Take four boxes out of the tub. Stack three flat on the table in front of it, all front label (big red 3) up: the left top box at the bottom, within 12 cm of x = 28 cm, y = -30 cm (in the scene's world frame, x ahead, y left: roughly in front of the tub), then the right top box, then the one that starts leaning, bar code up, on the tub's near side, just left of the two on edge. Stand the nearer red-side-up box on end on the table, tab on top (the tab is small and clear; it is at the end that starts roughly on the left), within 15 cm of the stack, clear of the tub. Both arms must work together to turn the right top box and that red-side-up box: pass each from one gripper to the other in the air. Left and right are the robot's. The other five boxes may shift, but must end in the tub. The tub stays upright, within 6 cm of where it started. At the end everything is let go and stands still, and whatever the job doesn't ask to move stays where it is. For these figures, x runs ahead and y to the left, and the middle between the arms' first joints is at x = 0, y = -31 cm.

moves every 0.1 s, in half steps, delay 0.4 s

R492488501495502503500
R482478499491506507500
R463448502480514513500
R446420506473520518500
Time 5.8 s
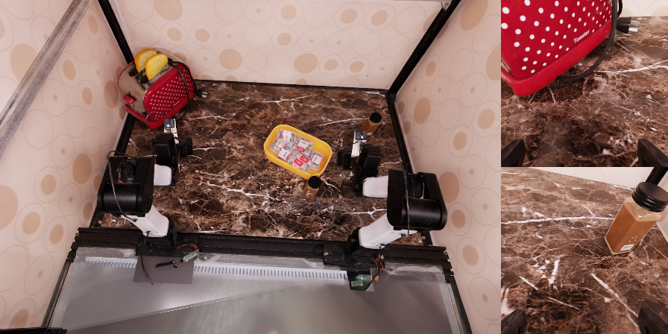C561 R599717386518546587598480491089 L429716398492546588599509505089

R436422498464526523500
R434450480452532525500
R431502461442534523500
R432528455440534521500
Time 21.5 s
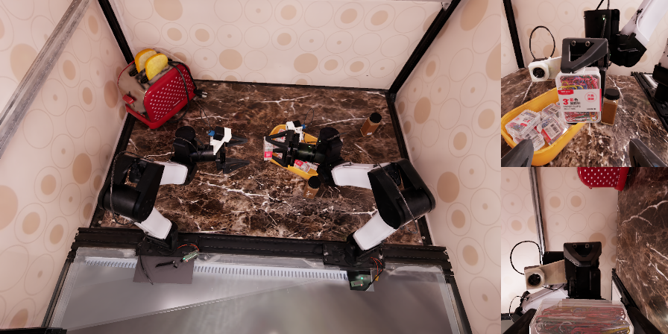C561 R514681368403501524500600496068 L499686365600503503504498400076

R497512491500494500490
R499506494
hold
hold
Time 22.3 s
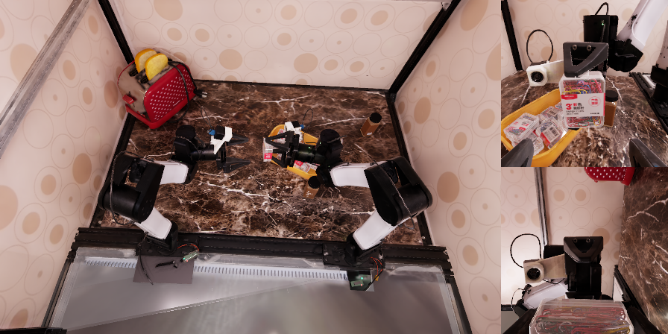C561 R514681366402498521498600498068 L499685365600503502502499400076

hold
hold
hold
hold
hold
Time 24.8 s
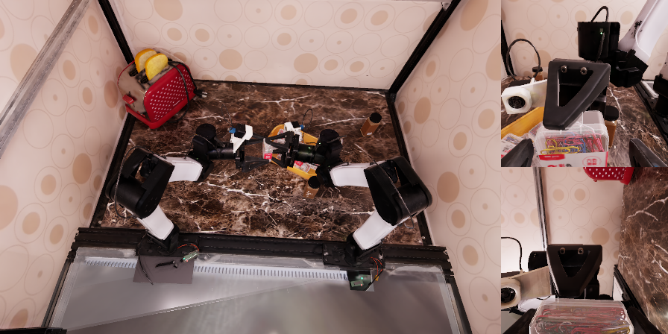C561 R514681366402499521498600497068 L514682364600502500500498400076

L503514505494498501500
L502510502
L502504502
hold
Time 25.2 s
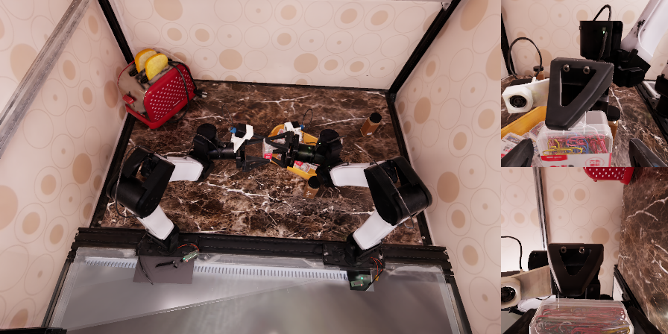C561 R514681366402499521498600497068 L514683364600503501501497400076

L500496498
L500496498
hold
hold
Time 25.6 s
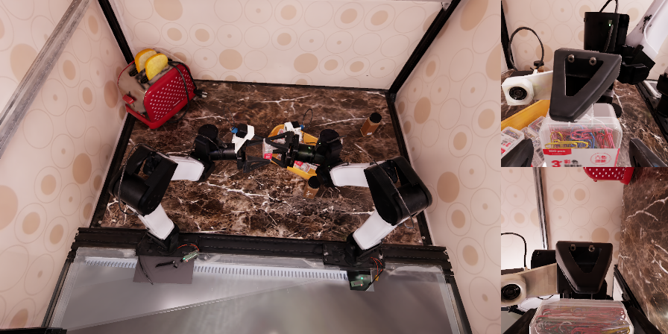C561 R514681366402499521498600497068 L515685365600504501502493400076

hold
hold
hold
hold
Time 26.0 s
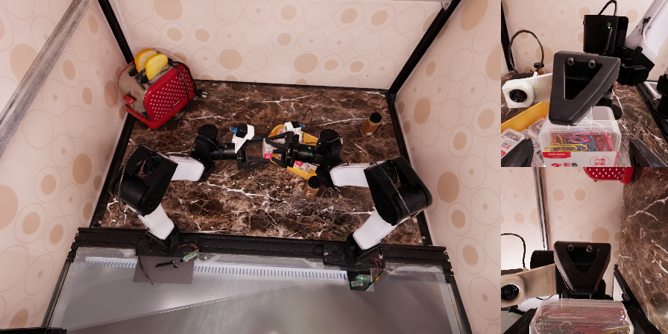C561 R514681366402499521498600497068 L515684365600503501502494400076

L498504500500500502460
L498502500500500502460
L498504500500500502477
L498504500500500502487
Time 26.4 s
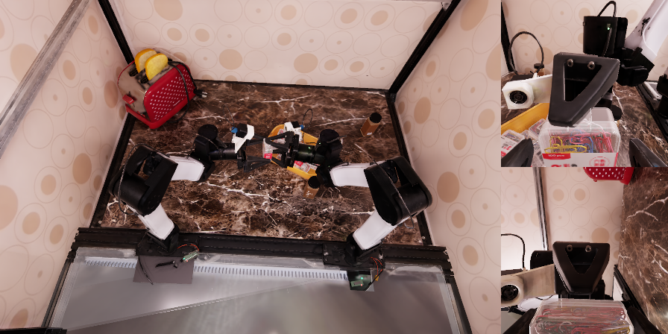C561 R514681366402499521498600497068 L515684365600503501502495400076

L498504500500500502487
L498504500500500502487
R500500500502500500521
R500500500502500500521
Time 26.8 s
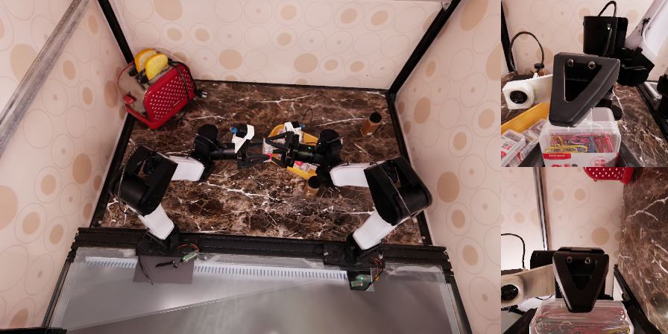C561 R514681366402499521498600497068 L515684365600503502502495400048

R500498500502500500515
L500496500
L500492500
L500492500
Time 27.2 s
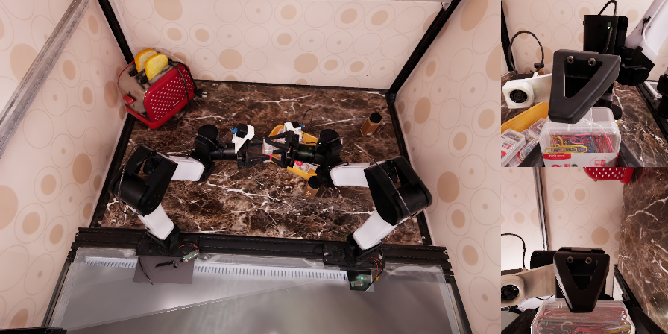C561 R514681366402499521498600497080 L515685365600504501502494400048

R508500499 L498492500
R515500496 L496492499
R539502494500500498500 L480492499
R560502491 L466494499
R563502500500502486500 L449498504503502507490
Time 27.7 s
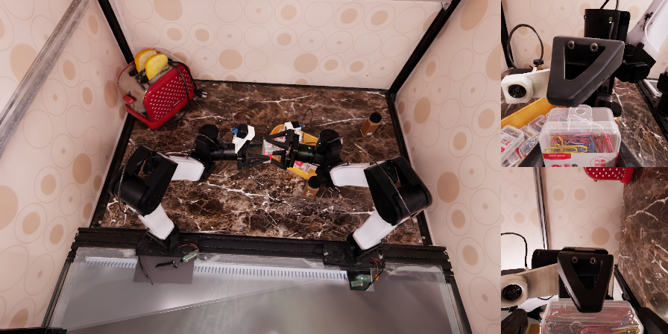C561 R514681366402499521498600498088 L515686365600505501502493400048

R550504504500502476500 L442502509504506513490
R532514513496502461500 L442510511503508523490
R521526521491504452500 L445518516502512529490
R520540527488508446500 L447524516499512532490
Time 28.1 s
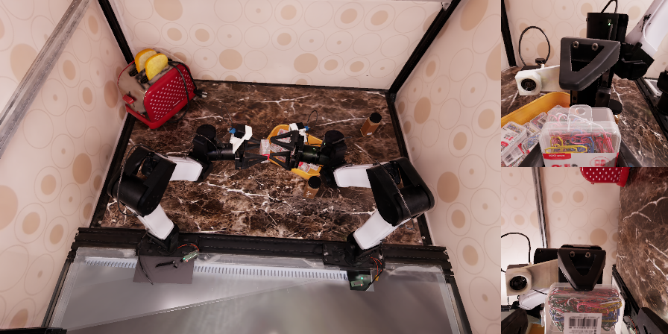C561 R519683367403500523499600497088 L512686365600505503503493400048

R524554526483512441500 L446532512495514532490
R529560523481512438500 L443540503493514533490
R529558523483512439500 L442542497491516533490
R527564522482512436500 L442548495487516532490
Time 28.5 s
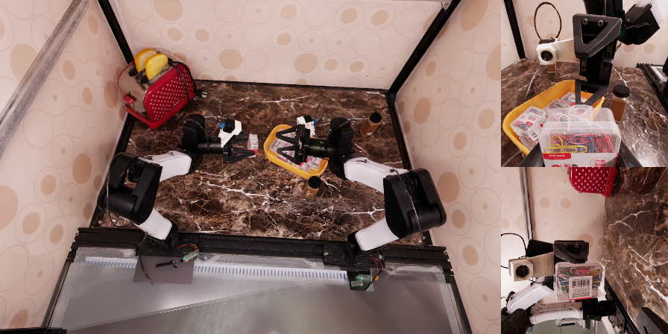C561 R524681371404514525515599500088 L502686371599515504504498400048

R529568521480512436500 L441552491485514532490
R531562521482512436500 L439552490487512534490
R535556522484512437500 L439546490489512535490
R535552522484514437500 L438542494489510533490
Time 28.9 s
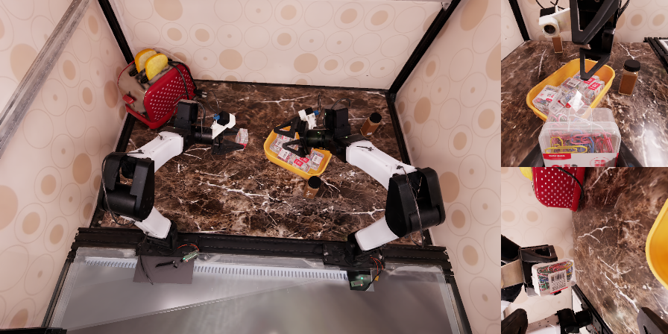C561 R525684377413539530540592495088 L493687377595531503502503400048

R535550522484514437500 L438540494489510533490
R537548522484514437500 L438540494487510532490
R541546521484514437500 L440538497487510532490
R543546521486516437500 L440536497487508530490
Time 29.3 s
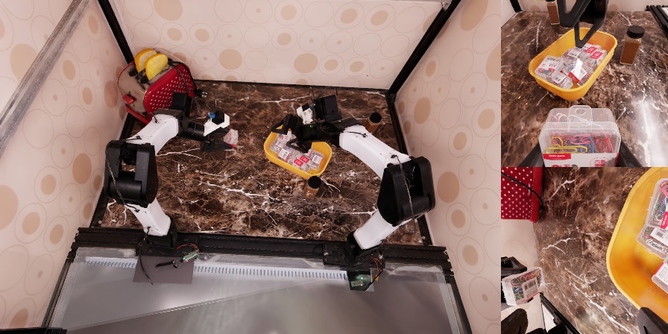C561 R526690383429563532563576488088 L483693380588547500498503400048

R544544517485514439500 L442534495487508528490
R540534506487512451500 L459526490487506520490
R540532504487512451500 L469520489485504516490
R542530505487512453500 L476516488486504512490
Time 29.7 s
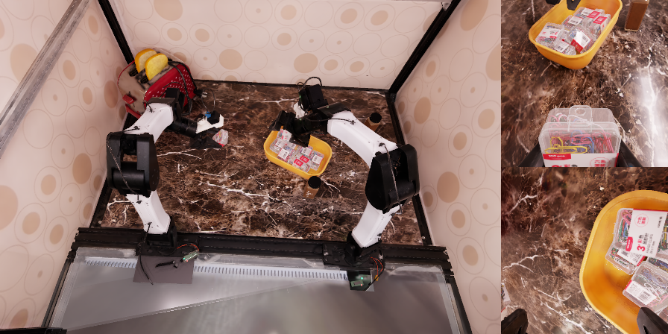C561 R527695389451581532581556482088 L473698384579561499495504400048

R535524508488512458500 L479512491487502508490
R534526503488512462500 L486510488485500504490
R535522497487512464500 L494506485484500501490
R533518497489512466500 L499504484484500500490
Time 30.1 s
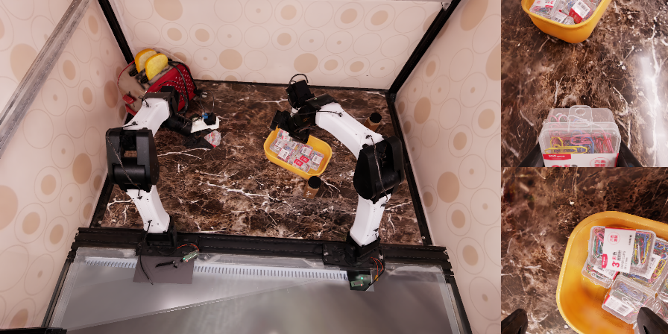C561 R529700393472591531590536477088 L467701385571570497492504400048

R531518497489512468500 L500502486484500498490
R530514492490510472500 L502502486485500496490
R529516494490510474500 L502502488486498496490
R529514494490510472500 L502500490490498496490
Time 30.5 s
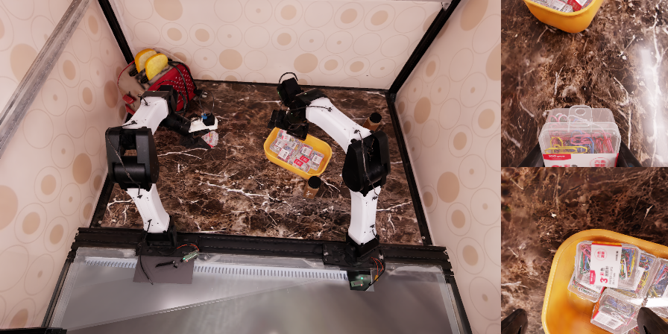C561 R530703397487594530594521474088 L464702386568573497491504400048

R525510494491510478500 L503496492494498497490
R524510488491508482500 L503496496
R523506483492508487500 L504496501
R521504485494508489500 L504496501
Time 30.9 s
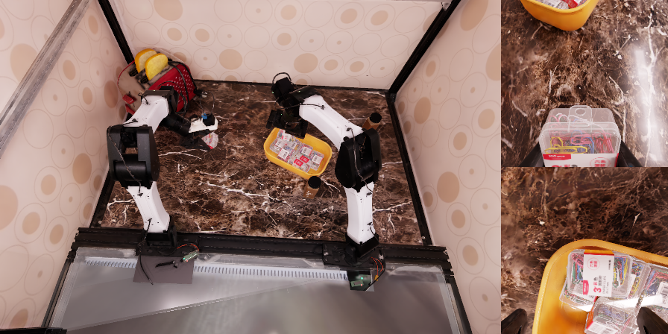C561 R531705399498596529595511472088 L464703385568573493491499400048

R518504489493508491500 L504496503
R516504488493506493500 L502498502
R514504490495506493500
R511504492495504495500
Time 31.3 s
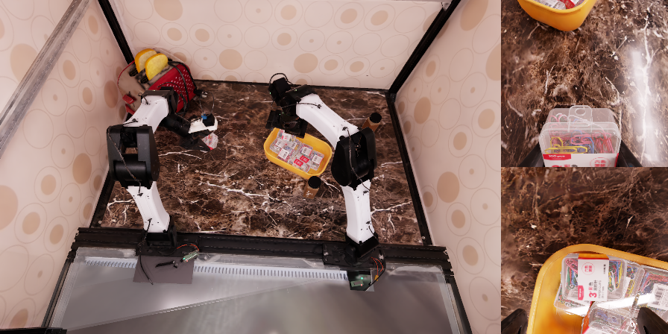C561 R532706399502596529595506471088 L464703384568573492491497400048

R507502495
R502502498
hold
hold
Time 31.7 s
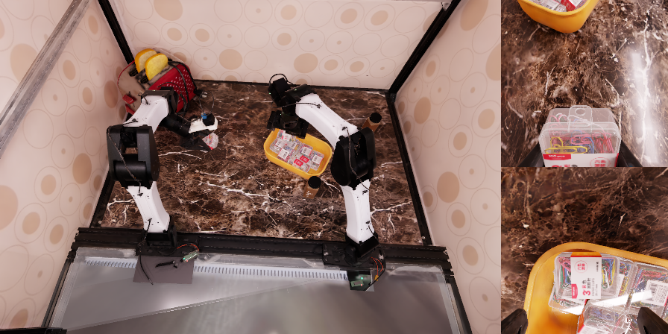C561 R533706398506596527595503469088 L464703384569572492491497400048

hold
hold
R503506507
R505514509
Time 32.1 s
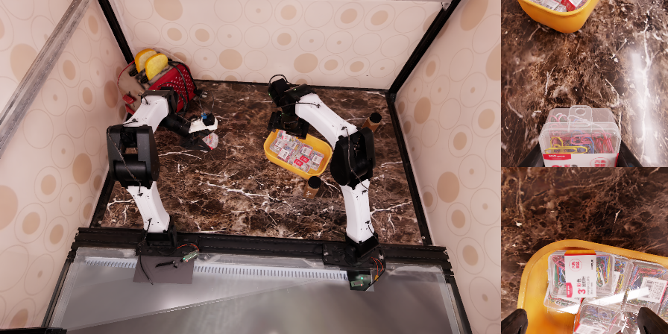C561 R534706398507596525595501468088 L464703384569572492492497400048

R506528513
R506540515
R506538511
R505542505
R504538503
R504536503
R504532503
R502530502
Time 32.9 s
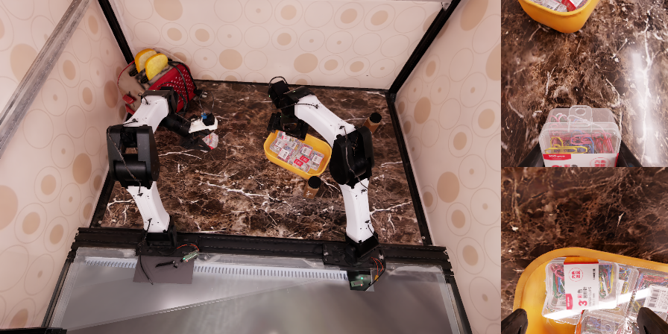C561 R534710399507596525594502467088 L464703384569572492492497400048

R502530500
R504530501
R504528501
R504528501
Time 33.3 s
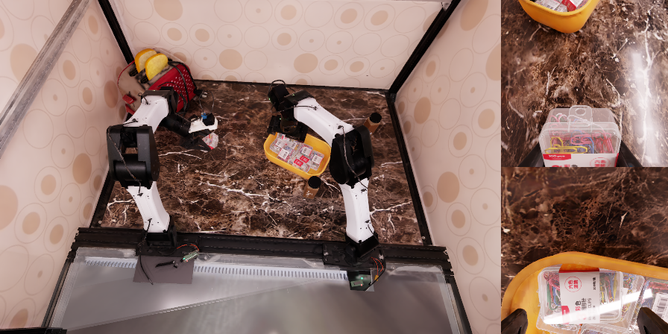C561 R534714399507596525594502467088 L464703384569572492492497400048

R504522499
R502518498
R502516498
R504516499
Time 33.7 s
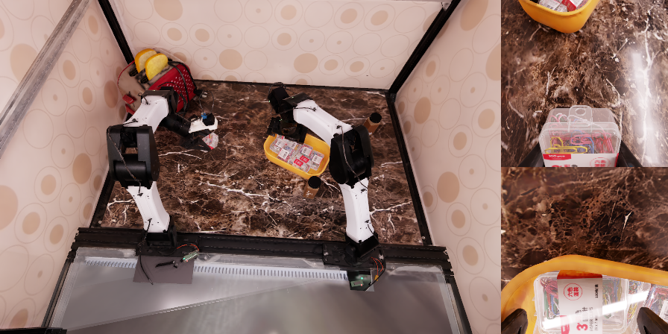C561 R534716399507596526594502467088 L464703384569572492492497400048

R504516499
R504516499
R502512500
R500506500
hold
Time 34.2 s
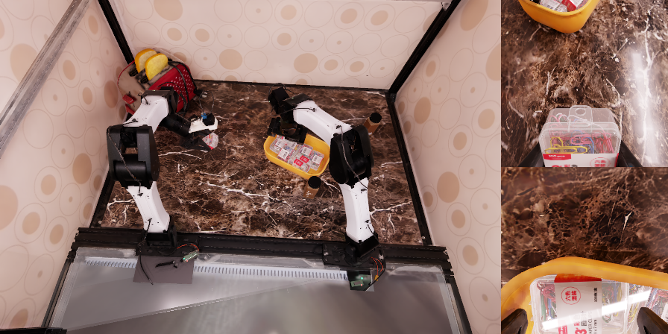C561 R535717400507596526594502467088 L464703384569572492492497400048

hold
hold
hold
hold
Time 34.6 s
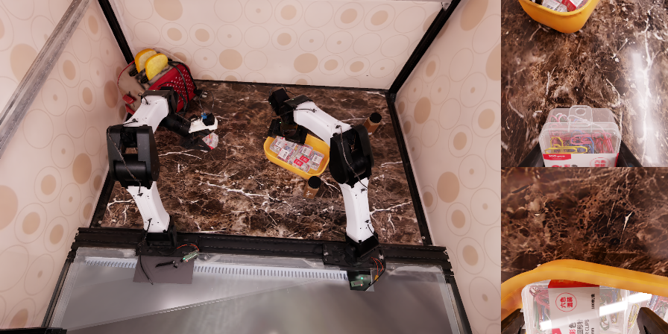C561 R535718400508596526595501467088 L464703384569572492492497400048

R498500500500500502467
R498500498500500502467
R500500498500500500482
R500500498500500500487
R500500498500500500487
